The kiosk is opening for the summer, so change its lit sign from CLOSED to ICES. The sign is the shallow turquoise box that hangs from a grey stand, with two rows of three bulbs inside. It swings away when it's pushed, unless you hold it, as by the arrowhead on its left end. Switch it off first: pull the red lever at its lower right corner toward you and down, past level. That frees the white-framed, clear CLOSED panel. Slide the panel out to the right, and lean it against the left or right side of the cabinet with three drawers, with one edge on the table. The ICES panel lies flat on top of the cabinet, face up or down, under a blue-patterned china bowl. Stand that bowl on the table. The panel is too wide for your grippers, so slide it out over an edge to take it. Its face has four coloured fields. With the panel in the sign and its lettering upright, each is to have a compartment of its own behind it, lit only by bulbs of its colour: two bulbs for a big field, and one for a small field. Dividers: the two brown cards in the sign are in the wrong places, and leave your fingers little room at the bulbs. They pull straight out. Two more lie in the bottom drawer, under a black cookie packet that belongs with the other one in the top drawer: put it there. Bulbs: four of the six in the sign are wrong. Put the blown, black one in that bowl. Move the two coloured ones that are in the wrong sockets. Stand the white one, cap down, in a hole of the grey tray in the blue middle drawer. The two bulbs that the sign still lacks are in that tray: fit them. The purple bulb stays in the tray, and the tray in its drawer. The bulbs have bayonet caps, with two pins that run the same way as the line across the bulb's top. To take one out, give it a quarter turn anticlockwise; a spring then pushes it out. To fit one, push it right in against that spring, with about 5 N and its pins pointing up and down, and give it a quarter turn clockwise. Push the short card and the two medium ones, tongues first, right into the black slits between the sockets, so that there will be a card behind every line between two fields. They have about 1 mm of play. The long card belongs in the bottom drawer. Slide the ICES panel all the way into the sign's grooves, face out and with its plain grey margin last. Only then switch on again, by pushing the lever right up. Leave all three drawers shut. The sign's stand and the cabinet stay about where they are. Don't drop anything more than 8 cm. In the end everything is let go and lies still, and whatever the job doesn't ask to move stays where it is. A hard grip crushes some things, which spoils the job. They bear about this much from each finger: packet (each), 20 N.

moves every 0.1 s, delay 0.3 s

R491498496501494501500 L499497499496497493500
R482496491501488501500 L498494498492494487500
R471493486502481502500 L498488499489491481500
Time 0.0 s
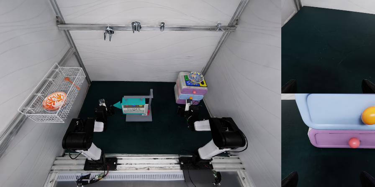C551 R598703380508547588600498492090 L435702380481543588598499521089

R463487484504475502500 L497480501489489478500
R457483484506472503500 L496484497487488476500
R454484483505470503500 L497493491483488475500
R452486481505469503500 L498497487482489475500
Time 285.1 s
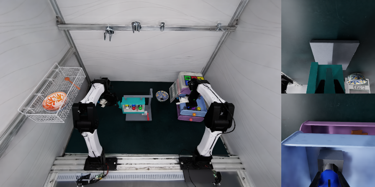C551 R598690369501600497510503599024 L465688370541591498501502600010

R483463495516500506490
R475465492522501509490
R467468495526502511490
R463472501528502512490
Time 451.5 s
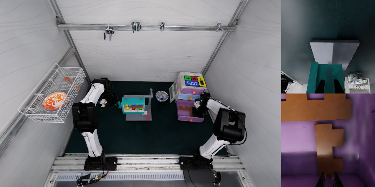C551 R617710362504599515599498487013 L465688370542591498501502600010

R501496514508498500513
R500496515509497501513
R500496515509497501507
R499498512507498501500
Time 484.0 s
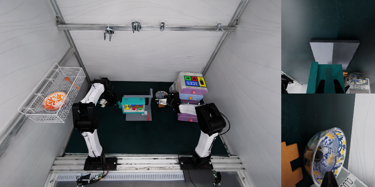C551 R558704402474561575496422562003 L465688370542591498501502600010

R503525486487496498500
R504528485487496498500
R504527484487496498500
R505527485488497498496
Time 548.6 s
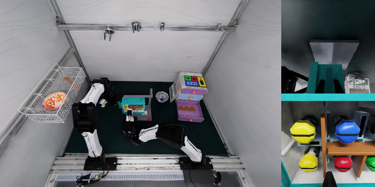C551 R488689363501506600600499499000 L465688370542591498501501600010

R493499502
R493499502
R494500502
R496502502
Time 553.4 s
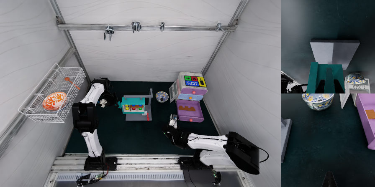C551 R560702345504555584599507491000 L465688370542591498501502600010

R540512498491498492500
R541514498489498492500
R550514500489500493500
R549513500489498494500
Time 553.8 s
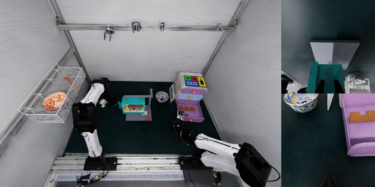C551 R573702348505560580599506489000 L465688370542591498501502600010

R544512500489497495500
R528512497491496495500
R511511496493495495500
R502511498496495496500
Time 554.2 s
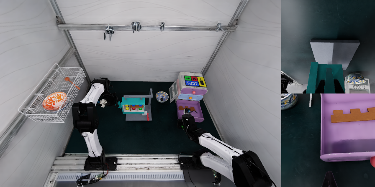C551 R588704351509567573599503485000 L465688370542591498501502600010

R504510502498498496500
R507507508502501496500
R509505513505502496500
R510502519507503496500
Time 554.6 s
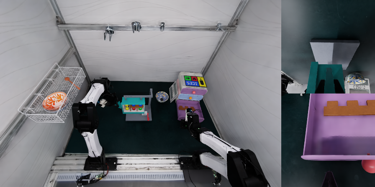C551 R591708351506573568600501490000 L465688370542591498501502600010

R511502522509503496500
R511501525511503495500
R511498529513504496500
R511495533515504496500
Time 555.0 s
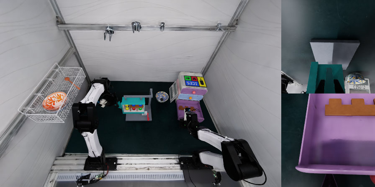C551 R592712355506574568600500492000 L465688370542591498501502600010

R511492536516504496500
R511487541518504496500
R511484543520504497500
R511482543521504497500
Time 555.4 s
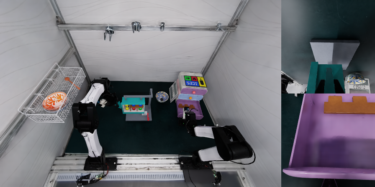C551 R593717363507569572600499492000 L465688370542591498501502600010

R511481542521503497500
R511479541521503497500
R511477540521503497500
R511475538521504497500
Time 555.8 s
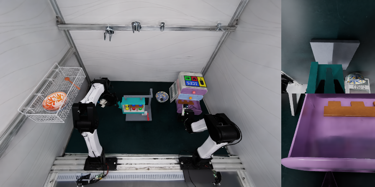C551 R594718375508559581600499491000 L465688370542591498501502600010

R510474535521504497500
R510473532520504498500
R511473528519504498500
R510475520516505498500
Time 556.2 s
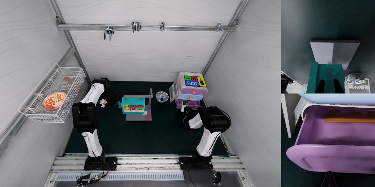C551 R595717386507549587600499492000 L465688370542591498501502600010

R510477515514505498500
R510480511512505498500
R510483510510505498500
R510485506508505499500
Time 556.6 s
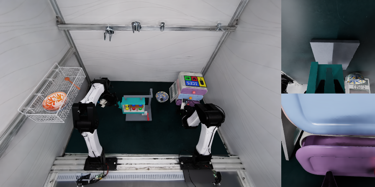C551 R596714394507536593600499492000 L465688370542591498501502600010

R510485505508505499500
R511485505508505499500
R511485503507505499500
R510484502507505499500
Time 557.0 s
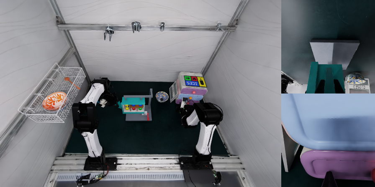C551 R596711397507530595600500492000 L465688370542591498501502600010

R511484502506505499500
R511484502506505499500
R511484502506506499500
R511485502506506499500
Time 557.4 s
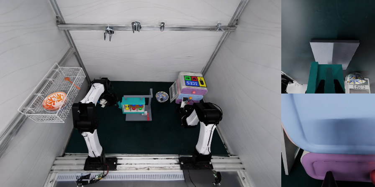C551 R596711398507528596600500493000 L465688370542591498501502600010

R511484502506506499500
R511484502506506499500
R511484502506506499500
R510484502506506499500
R511484502506506499500
R511484502506506499500
R511484502506506499500
R511484502506506499500
R511484502506506499500
R511486504506506499500
R511488507506506499500
R511488507506506499500
R511488507506506499500
R511488506505506499500
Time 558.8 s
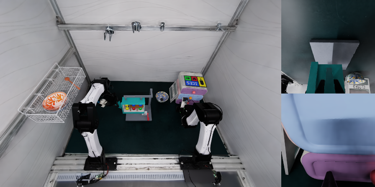C551 R596711398507528596600500493000 L465688370542591498501502600010

R511488506505506499500
R511488506505506499500
R511488506505506499500
R512488506504506499500
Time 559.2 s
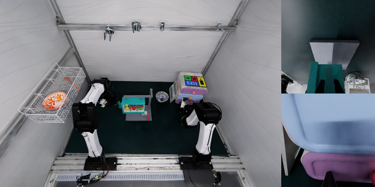C551 R596711398507526596600500493000 L465688370542591498501502600010

R511488505504506499500
R511488505504506499500
R511488506504506499500
R511488505504506499500
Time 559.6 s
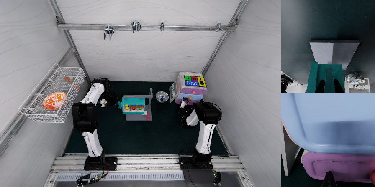C551 R596711398507526596600500493000 L465688370542591498501502600010

R511488505504506499500
R511488505504506499500
R511488505504506499500
R510487496504506499500
R509485486504506499500
R510475478501507499500
R511466471498507499500
R513446472492509498500
R516440473486511498500
R518444468477512497500
R518457465469512497500
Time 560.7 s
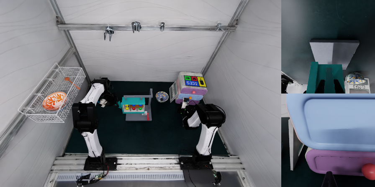C551 R596700394507525597600500493000 L465688370542591498501502600010

R519469461462512497500
R519478455458513497500
R520476451457513496500
R522468449459513496500
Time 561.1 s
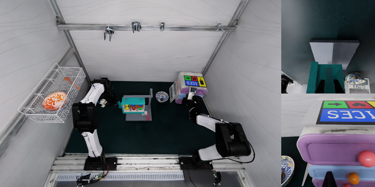C551 R598670391512532594599498488000 L465688370542591498501502600010

R526469455464512496500
R529478463467511495500
R535502479470510495500
R537514492474508495500
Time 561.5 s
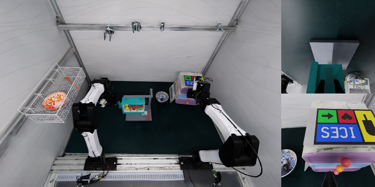C551 R600653387516553583599494485000 L465688370542591498501502600010

R530517491481506496500
R527511500488504496500
R526505508494502496500
R530501520498501496500
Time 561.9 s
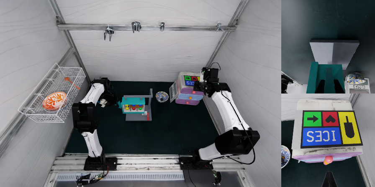C551 R609646388522568570597489480000 L465688370542591498501502600010

R532503525499501497500
R531502528501501497500
R530498531503501497500
R522496520503501496500
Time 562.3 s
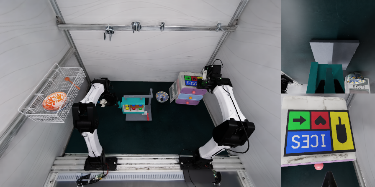C551 R617649393522572565597488480000 L465688370542591498501502600010

R522495521503501496500
R522495521502501496500
R525494524503501497500
R521499513501502497500
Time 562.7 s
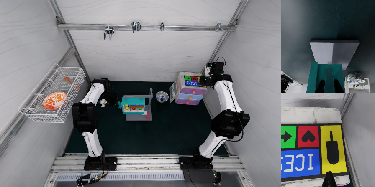C551 R624650403522571567597488481000 L465688370542591498501502600010

R516503508500502497500
R513501508500502497500
R513499510501502497500
R515501509500503497500
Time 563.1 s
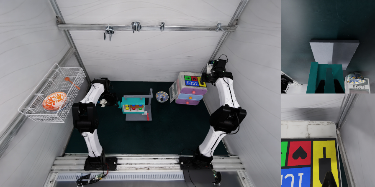C551 R630650411521569569598488482000 L465688370542591498501502600010

R513504505499504498500
R511504503499504498500
R509506501499504498500
R509506501499504498500
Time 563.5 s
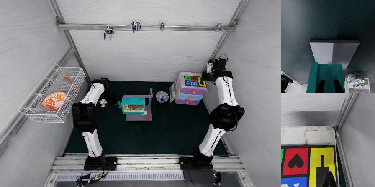C551 R632650415521568571598488483000 L465688370542591498501502600010

R510506502499504497500
R510505502499504497500
R510502500499504497500
R509499498500504497500
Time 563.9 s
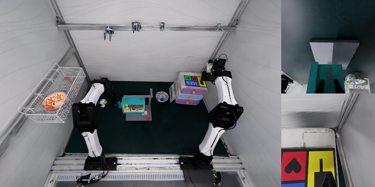C551 R633652417520568570598489483000 L465688370542591498501502600010

R509497496500504497500
R508498496500504497500
R508498495500504497500
R508498496499504498500
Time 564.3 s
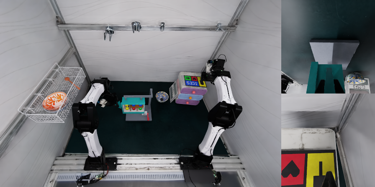C551 R633653418520568570598489483000 L465688370542591498501502600010

R506499495499503498500
R504499496
R502500496
R500499497
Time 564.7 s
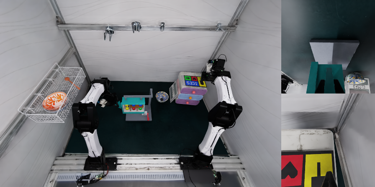C551 R634653418522568570598488482000 L465688370542591498501502600010

R499499497
R498500497
R498500498
R498500498
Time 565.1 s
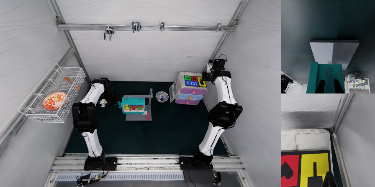C551 R635653418524568569597486480000 L465688370542591498501502600010

R498498498
R499498498
R499498499
R499497499
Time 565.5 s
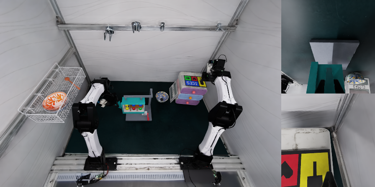C551 R635653418524568569597486480000 L465688370542591498501502600010

R499497499
R499497499
R505500503
R510505506
R516510510501501500500
R519513513
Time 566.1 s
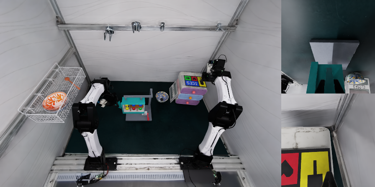C551 R635653417524569569597486480000 L465688370542591498501502600010

R514514515
R510518518
R507521520500499501500
R506519518
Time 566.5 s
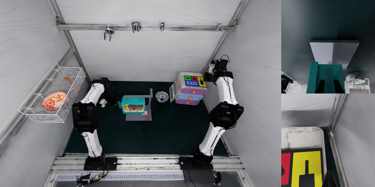C551 R639653416526568568596486478000 L465688370542591498501502600010

R505519518
R505518516
R505517516
R504520517
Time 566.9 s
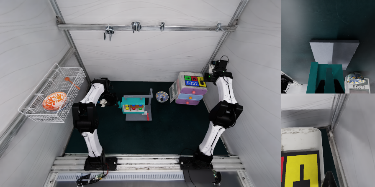C551 R641656418526569568597486478000 L465688370542591498501502600010

R504525516
R503528516
R503528514
R503526513
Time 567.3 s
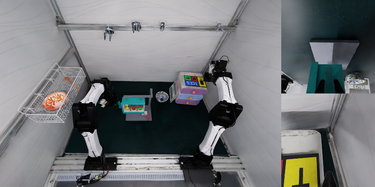C551 R641655420526567570596486478000 L465688370542591498501502600010

R502524512
R502523512
R502524511
R502524511
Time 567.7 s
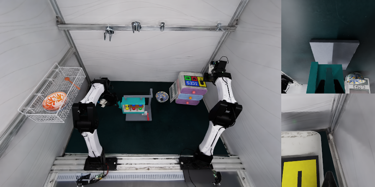C551 R641657420526567570596486478000 L465688370542591498501502600010

R501521509
R501513505
R500503502
R500497501
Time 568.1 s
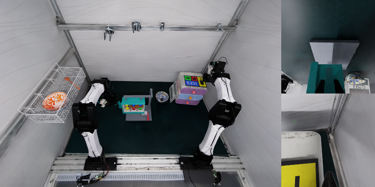C551 R642661422525568569597486478000 L465688370542591498501502600010

R500497500
R500498499
R500498499
R500498499
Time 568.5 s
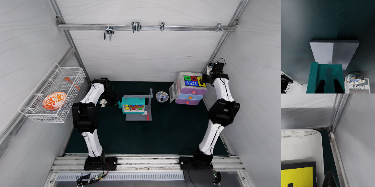C551 R642663423525569568597487479000 L465688370542591498501502600010

R500498499
R500498499
R500498499
R500498499
R500498499
R499496501
R498494503
R497492505
R496491507
R495497506
R493505504
R490510503497499500500
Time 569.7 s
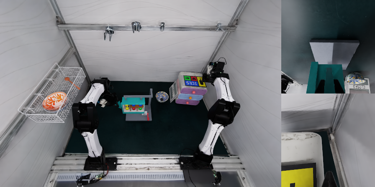C551 R642660424525567570597486478000 L465688370542591498501502600010

R488509504497499500500
R487507505498498500500
R486507505498498500500
R486508506498497500500
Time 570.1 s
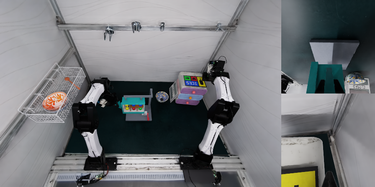C551 R641659425524567570597486479000 L465688370542591498501502600010

R486508506498497500500
R485508507498497500500
R484509508498496500500
R483509509498496500500
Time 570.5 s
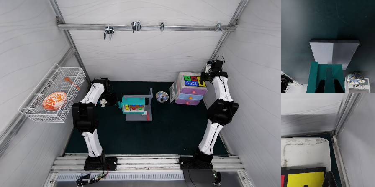C551 R638659426523567571597486481000 L465688370542591498501502600010

R482508510498495500500
R482506510498495500500
R481505510498495500500
R481506509498495500500
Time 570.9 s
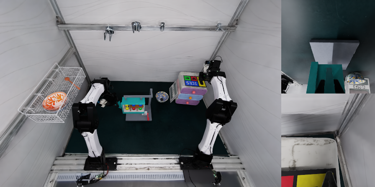C551 R635660427521567571598486484000 L465688370542591498501502600010

R481506508498495500500
R482506507498495500500
R483506507498495500500
R484506506498495500500
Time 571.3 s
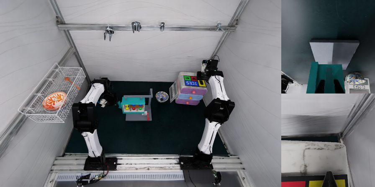C551 R631660430519567572598486487000 L465688370542591498501502600010

R485506506498495500500
R485506506498496500500
R485507506498496501500
R487507505498496501500
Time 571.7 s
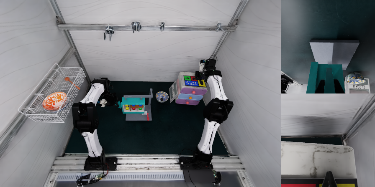C551 R627660431517567573599486490000 L465688370542591498501502600010

R489506504498497501500
R492506503498498500500
R493506502
R493506502
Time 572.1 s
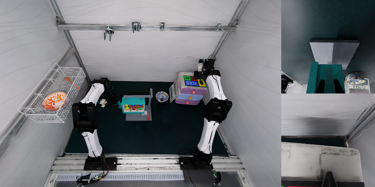C551 R625660432515567573599486493000 L465688370542591498501502600010

R493506502
R494506502
R496506501
R499505499
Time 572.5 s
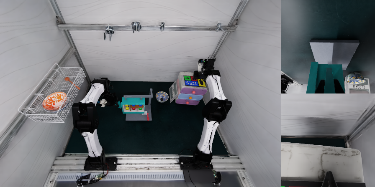C551 R624660433514567573599486493000 L465688370542591498501502600010

R500504499
R500505499
R500504499
R500504498
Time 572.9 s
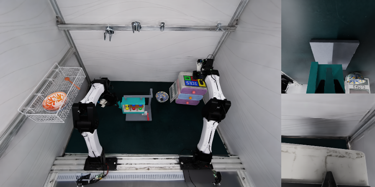C551 R623661433514567573599486494000 L465688370542591498501502600010

R500504498
R500504498
R500504498
R500504498
R500504498
R500500498500500500500
R500495498
R500491499502500500500
R500487498503500500500
R504484496503499497500
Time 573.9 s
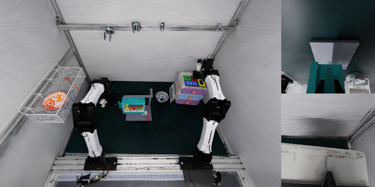C551 R623661433514567573599486494000 L465688370542591498501502600010

R508481493503498495500
R517482491502497491500
R527483488501496489500
R536484484499496486500
R545485482498496484500
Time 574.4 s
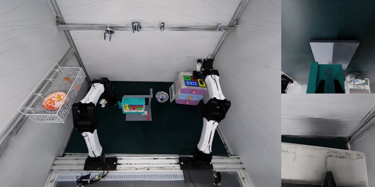C551 R623661433514567573599483497000 L465688370542591498501502600010

R539485483499498487500
R534485484499498488500
R528485485499498488500
R528485485499498489500
